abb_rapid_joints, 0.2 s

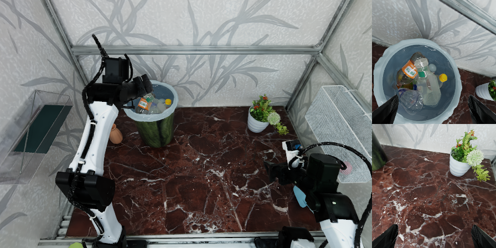R joints -5 36 41 -38 -15 -9, 247 -282 237, 82 18 -54, 21 -98 0, 90. L joints -6 104 122 -54 5 -28, 488 231 379, 79 -16 -60, 12 -90 41, 89. Camera -109 60 886, 64 -1 -77, -1 -100 0
T_ROB_R: MoveAbsJ [-4.7,36.3,40.9,-38.5,-14.6,-9.4], vmax, fine, tool0;
T_ROB_R: g_MoveTo 90.3;
T_ROB_L: MoveAbsJ [-6.4,103.6,122.0,-54.4,4.6,-28.2], vmax, fine, tool0;
T_ROB_L: g_MoveTo 89.3;

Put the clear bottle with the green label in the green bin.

T_ROB_R: g_MoveTo 91.2;
T_ROB_L: MoveAbsJ [-8.2,99.8,119.3,-63.8,1.4,-24.5], vmax, fine, tool0;
T_ROB_L: g_MoveTo 90.6;
